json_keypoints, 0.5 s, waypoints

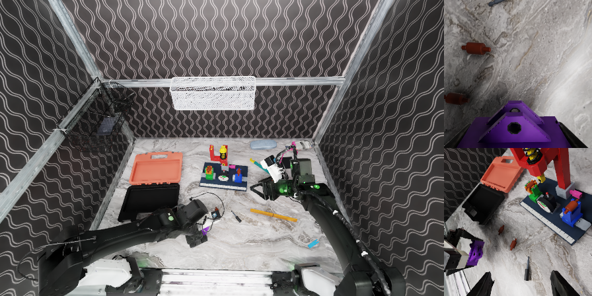R 293 -156 220, 37 75 -54, 63 -63 -45, 57. L 177 68 75, 25 -29 -92, -92 -38 -13, 79. Camera -82 -44 870, 66 4 -75, 3 -100 -3
{"right": {"points": [248.1, -246.3, 285.1, 268.3, -131.4, 237.5, 317.2, -180.1, 203.1]}, "left": {"points": [146.6, 102.8, 185.7, 131.6, 49.0, 68.5, 222.5, 86.8, 81.5]}}

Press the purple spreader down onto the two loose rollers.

{"right": {"points": [275.8, -177.8, 283.1, 261.2, -56.7, 249.6, 314.6, -90.7, 199.9]}, "left": {"points": [172.1, 89.4, 229.9, 209.5, 21.1, 134.1, 258.5, 46.8, 152.6]}}
